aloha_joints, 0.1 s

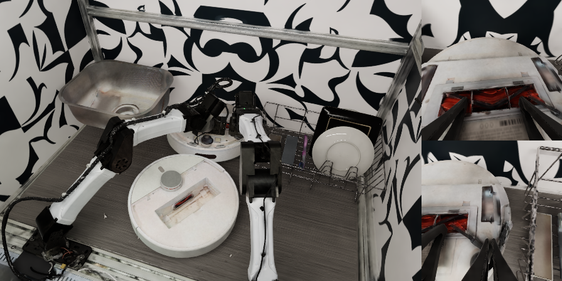R joints 20 135 119 -35 3 8, 582 -110 102, 61 15 -78, 20 -98 -3, 5. L joints -32 148 135 -34 -29 -29, 581 16 101, 75 8 -66, 12 -99 1, 82. Camera -285 -271 892, 68 23 -69, 31 -95 0
[-0.558, 2.575, 2.360, -0.596, -0.510, -0.507, 0.91, 0.348, 2.362, 2.073, -0.610, 0.060, 0.133, 0.05]

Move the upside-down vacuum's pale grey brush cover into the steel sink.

[-0.557, 2.588, 2.381, -0.623, -0.503, -0.502, 0.88, 0.347, 2.392, 2.067, -0.627, 0.058, 0.132, 0.05]
